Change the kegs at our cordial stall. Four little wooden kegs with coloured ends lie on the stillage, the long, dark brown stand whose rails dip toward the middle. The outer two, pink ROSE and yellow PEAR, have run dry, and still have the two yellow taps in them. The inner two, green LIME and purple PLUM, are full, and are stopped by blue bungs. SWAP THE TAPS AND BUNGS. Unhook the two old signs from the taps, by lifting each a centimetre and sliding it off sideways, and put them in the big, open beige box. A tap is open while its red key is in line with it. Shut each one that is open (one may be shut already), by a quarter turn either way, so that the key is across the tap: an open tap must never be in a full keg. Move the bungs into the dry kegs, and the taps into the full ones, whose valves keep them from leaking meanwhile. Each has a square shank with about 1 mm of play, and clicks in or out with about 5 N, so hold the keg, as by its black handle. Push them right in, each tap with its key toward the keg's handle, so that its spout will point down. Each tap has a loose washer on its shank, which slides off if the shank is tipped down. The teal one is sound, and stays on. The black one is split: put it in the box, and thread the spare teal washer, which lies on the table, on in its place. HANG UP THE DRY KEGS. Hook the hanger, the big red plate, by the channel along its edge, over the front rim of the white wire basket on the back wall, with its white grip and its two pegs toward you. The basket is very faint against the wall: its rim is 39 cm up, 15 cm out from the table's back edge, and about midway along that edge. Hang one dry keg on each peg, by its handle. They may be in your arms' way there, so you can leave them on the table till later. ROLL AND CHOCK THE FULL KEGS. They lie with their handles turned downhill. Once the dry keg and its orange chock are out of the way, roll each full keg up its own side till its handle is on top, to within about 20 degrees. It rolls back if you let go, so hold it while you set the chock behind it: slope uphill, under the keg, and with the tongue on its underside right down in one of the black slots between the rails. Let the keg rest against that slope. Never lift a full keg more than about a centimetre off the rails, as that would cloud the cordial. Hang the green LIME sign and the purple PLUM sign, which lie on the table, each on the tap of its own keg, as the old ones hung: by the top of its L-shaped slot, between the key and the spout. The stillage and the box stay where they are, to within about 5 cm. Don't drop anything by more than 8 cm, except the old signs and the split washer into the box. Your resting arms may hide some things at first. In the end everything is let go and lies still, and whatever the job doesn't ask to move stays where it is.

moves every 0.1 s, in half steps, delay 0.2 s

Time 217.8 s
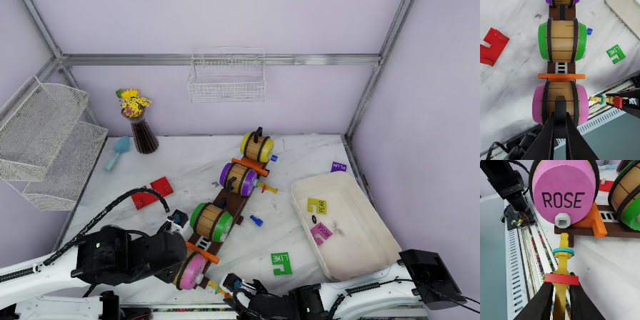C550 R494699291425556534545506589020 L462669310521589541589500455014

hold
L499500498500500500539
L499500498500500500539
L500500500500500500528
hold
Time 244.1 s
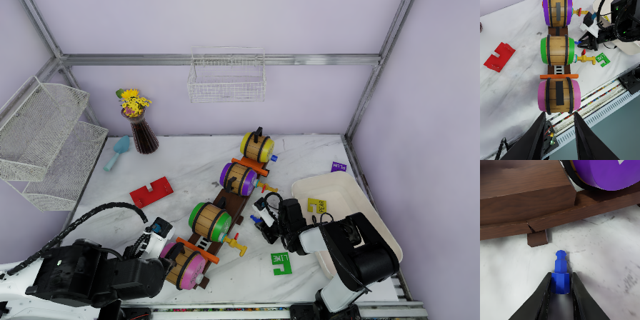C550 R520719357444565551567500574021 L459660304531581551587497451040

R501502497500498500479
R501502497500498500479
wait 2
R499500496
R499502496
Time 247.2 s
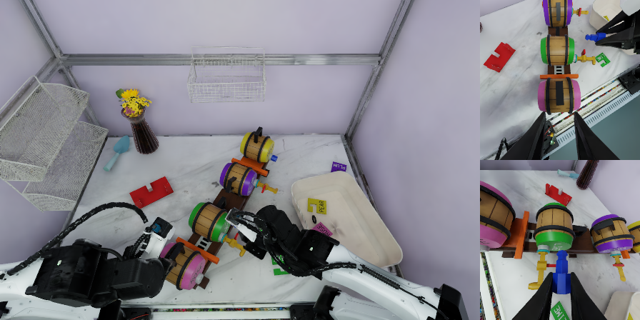C550 R504675329445564554549473583021 L459660304531581551587497451040

R489438468524512496490
R486448463528512495490
R489456472523512499490
R490470476525514500490
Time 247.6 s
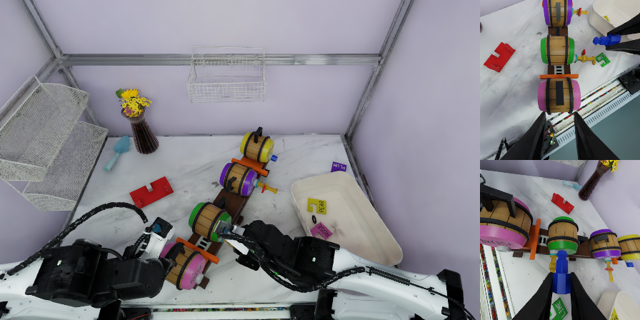C550 R499667320445562557542462582021 L459660304531581551587497451040

R486484475526514502490
R481490468527512504490
R482510470525510505490
R487526479523514507490
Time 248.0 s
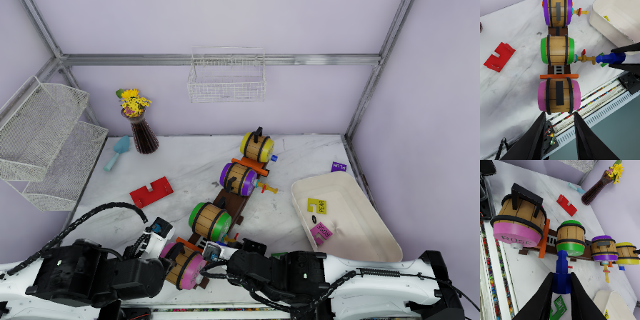C550 R494668311447560560535451580021 L459660304531581551587497451040

R482538477521512508490
R484516489517512513490
R482514491516512518490
R480520492515512520490
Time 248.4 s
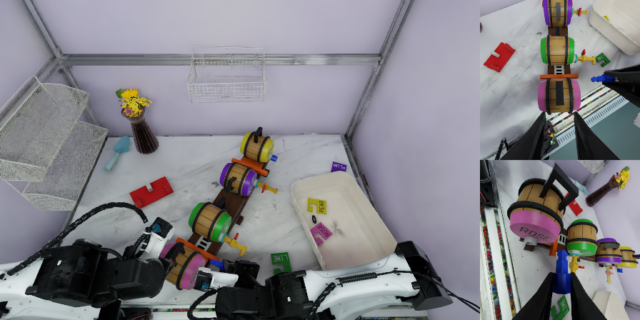C550 R491679303450558564528440575021 L459660304531581551587497451040

R478536484516510516490
R482524489511510515490
R483510493511510520490
R484502497509510522490
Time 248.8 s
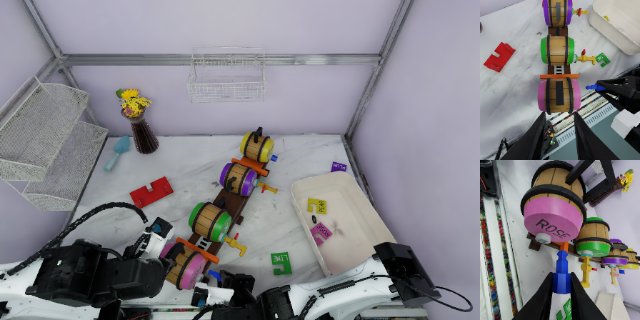C550 R490687300451556567526436572021 L459660304531581551587497451040

R486506496509508520490
R489498499506508519490
R488492502506508519490
R488490502506510519490
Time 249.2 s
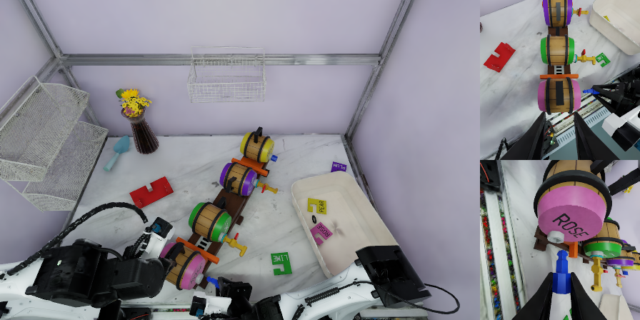C550 R488693298451554568526434571021 L459660304531581551587497451040

R492494501508508516490
R494496500507508515490
R494492502508508516490
R492492502508508516490
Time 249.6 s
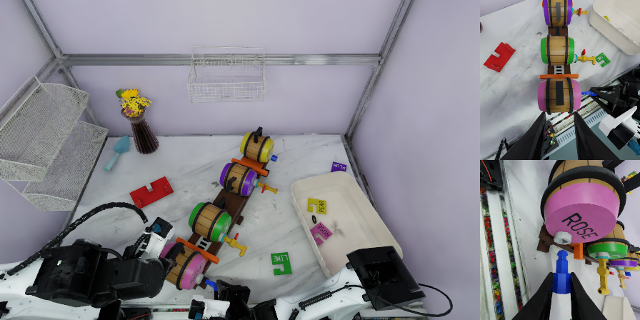C550 R487695297450553569526434570021 L459660304531581551587497451040

R494492502507508515490
R495486504505508515490
R496482506505508515490
R496478508506508517490
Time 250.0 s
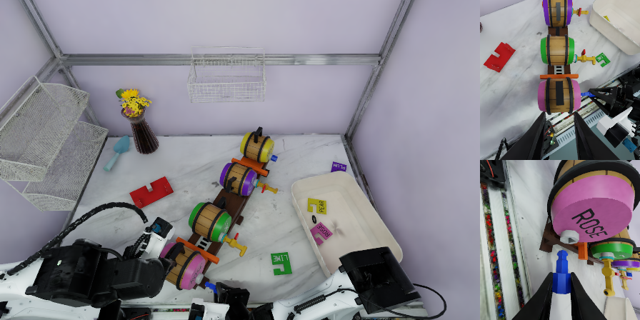C550 R487698296450552569526433569021 L459660304531581551587497451040

R498478507505508515490
R498480507505508515490
R498478507504508513490
R498480507504508511490
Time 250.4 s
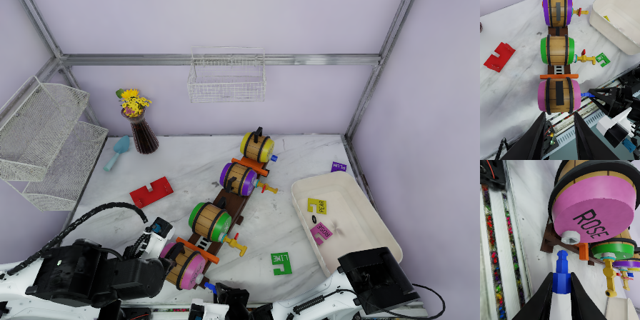C550 R487698296449551569527433569021 L459660304531581551587497451040

R499486504503506510490
R499488503502504506490
R498492501
R500496500
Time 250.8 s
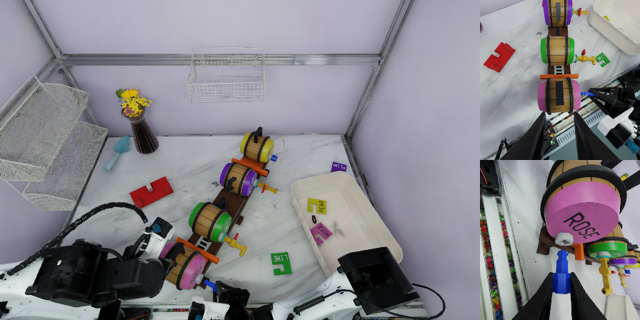C550 R486696297449548572532433567021 L459660304531581551587497451040

hold
hold
hold
hold
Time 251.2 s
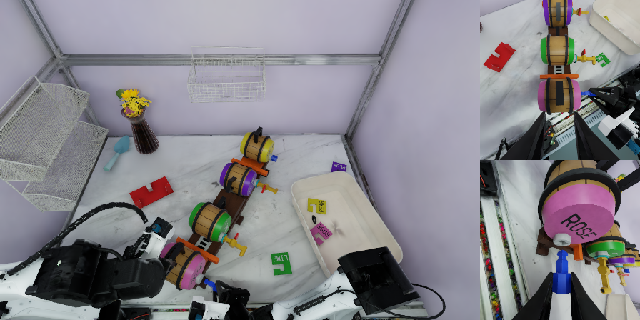C550 R487696297450547572533433567022 L459660304531581551587497451040

hold
R489498499498500501490 L505512509
R479496501494502502490 L508524516501496502500
R481498500 L513532521
R488506502 L517528520
R496514501496500495490 L518520517501498497500
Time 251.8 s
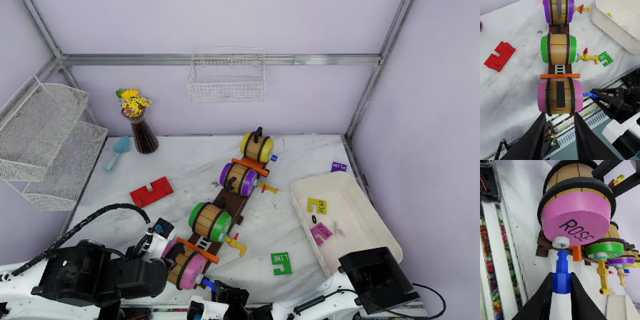C550 R484693296449546572535435567022 L459664305528581551588499453040

R499516503498500494490 L516510511
R498516501498500494490 L516508510
R498516501498500494490 L512510511
R498512501 L511514513502498499500
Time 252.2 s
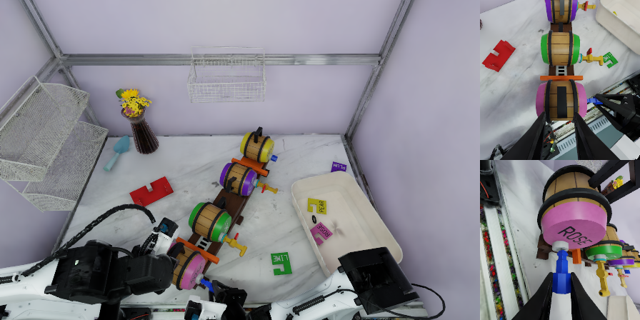C550 R484694296449547572535435567022 L460666307528581552589499454040

R498506501 L513514513
L514512512
L510508511
L509504510
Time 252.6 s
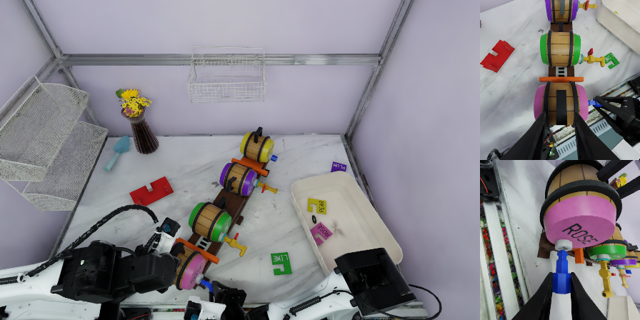C550 R484695296450548572534434568022 L461668308527581552589500454040

L508500506
L506502504
L504500505
L504500505
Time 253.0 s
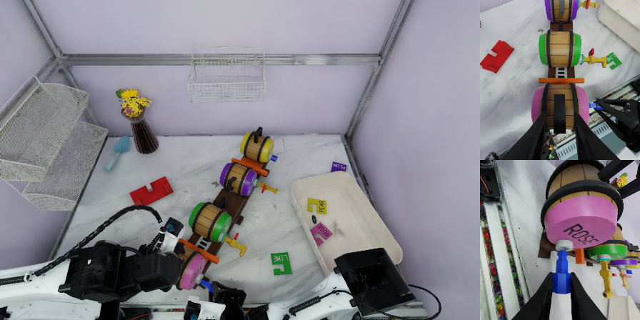C550 R484695296450548572534435568022 L462670309526581553589501454040

L503500503
hold
hold
hold
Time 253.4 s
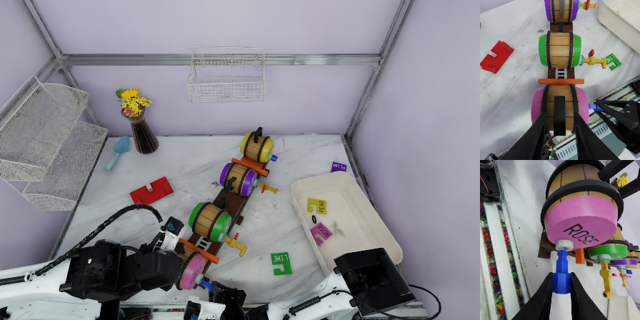C550 R484695296450548572534435568022 L462670309527581553589500454040

L500500500500498500460
L500500500500498500460
L500500500500498500483
L500500500500498500487
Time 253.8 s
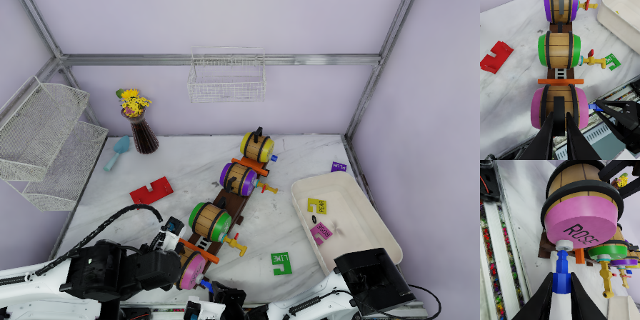C550 R484695296450548572534435568022 L462670309527581553589500454014

L500500500500500500487
L500500500500500500487
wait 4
R501500502
R501502504500502500490
R501502504
hold
hold
hold
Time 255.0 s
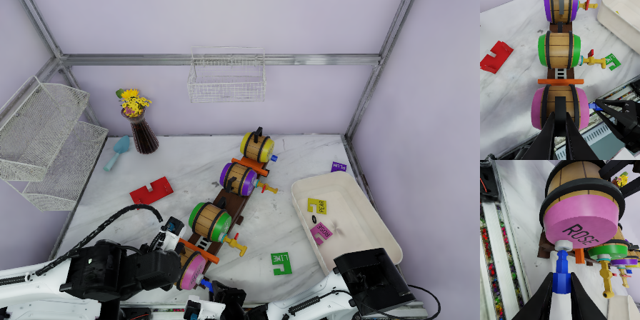C550 R484696297450549572534434568022 L462670309527581553589500454014

R499500503
R495500504
R493500504
R489498504
R490496501
R491496499
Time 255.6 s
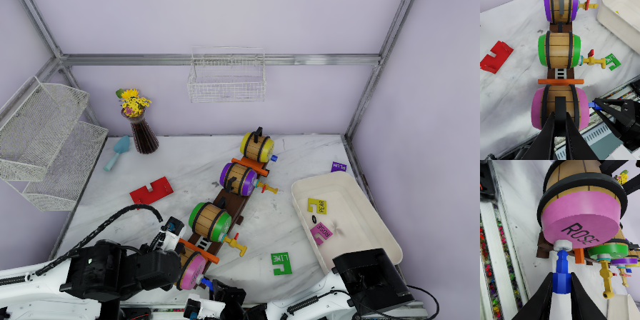C550 R484696298452549573534434567021 L462670309527581553589500454014

R492498496
R492498496
R494498496
R495498497
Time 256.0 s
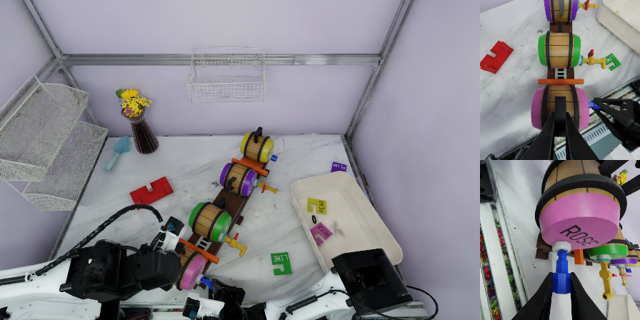C550 R484696298452548573535434567022 L462670309527581553589500454014

R495498497
hold
hold
hold
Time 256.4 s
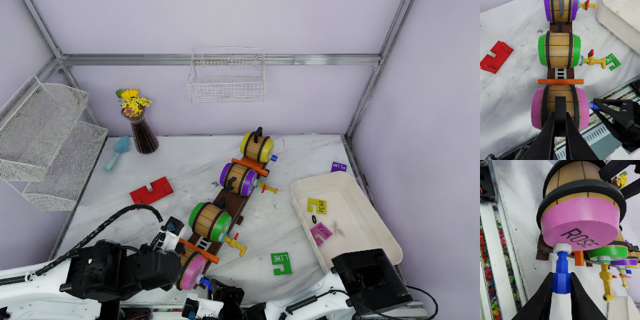C550 R483696298451548572534434567022 L462670309527581553589500454014

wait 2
R496498499499500503490 L503500497497500499490
R494496500499502504490 L506502494
R490496501 L506502494
R486496502 L505500496
R482494504 L503498497
R480494504 L505498496
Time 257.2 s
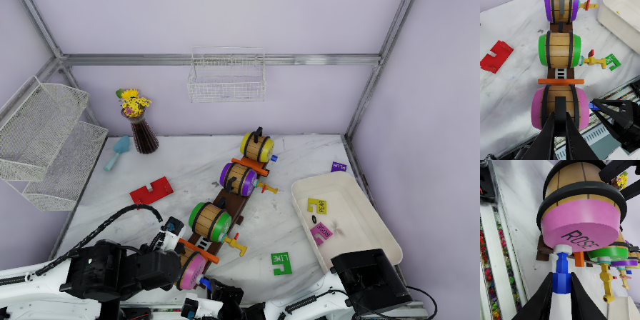C550 R483696298451548573534434567022 L462670309527581553589500455014

R477492506 L506500494496500495490
R475490506498500507490 L508500493494502496490
R471488507499500509490 L513502489492502494490
R470484506497500511490 L517504486491504492490
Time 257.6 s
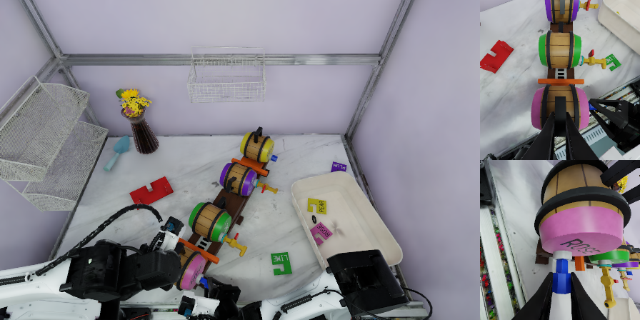C550 R480696299451548573535434567022 L462670309527581553589500455014

R473484502499500511490 L518504484489504491490
R473478502498500513490 L522504482488504489490
R470476504499500515490 L525506479486504490490
R467474502497500518490 L526506477486506488490
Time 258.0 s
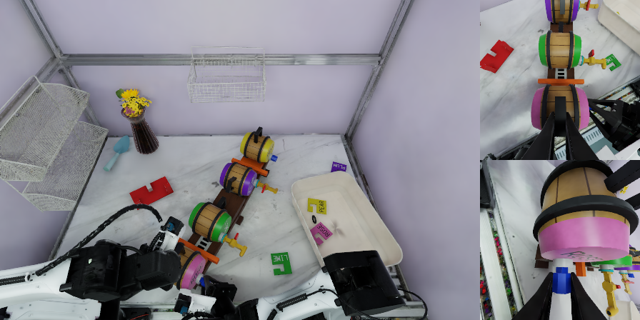C550 R478696300451549572535435567022 L462670309527581553589500455014

R467472502497500518490 L528506476483506487490
R467470502498502520490 L530506475483506487490
R467470502498502520490 L530508475483506487490
R465470503498502520490 L530506475483506487490
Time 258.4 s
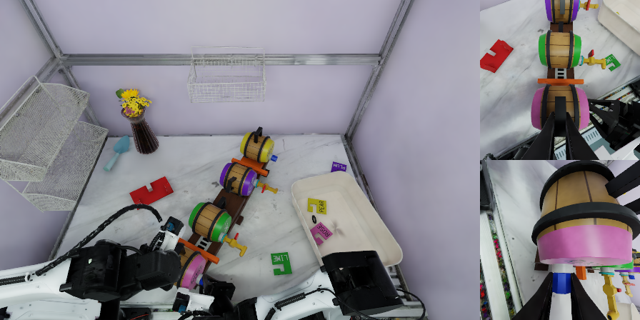C550 R477696301451549572534435568022 L462670309527581552589499455014

R467470502496502520490 L530506475483506487490
R466472500496502520490 L530506475483506487490
R466472500496502520490 L530506475483508487490
R466470500496502520490 L530506475483508487490
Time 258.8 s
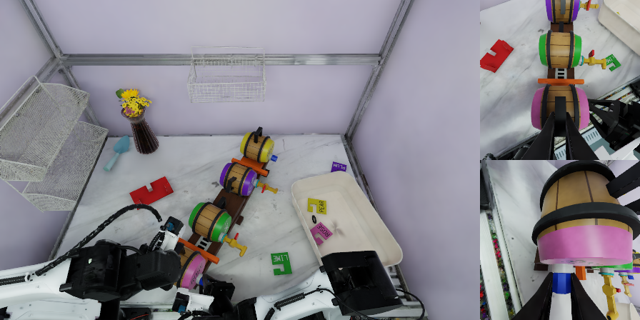C550 R477696301451549572534434567022 L462670309527581552590499456014

R466470500496502520490 L530506475483508487490
R468470500496502520490 L532506475483508487490
R468470500497502522490 L531506473485508486490
R468470500497502522490 L531506473483508487490
R485488501497500509490 L515502489492504494490
R500504500499500498490 L499498503502500499490
R500504500
hold
R500502500499500498540 L502502499498500501540
R500502500500500500540 L502502499498500501540
R500502500500500500532 L501502497498500501532
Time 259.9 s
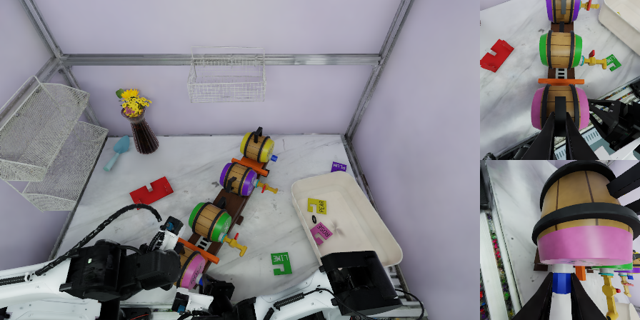C550 R477696301451549572534434567026 L462670309526581553590499456019

R503502501
R529500491 L492476484
R556498479 L484448470
R582488494499500503507 L473426488497494499489
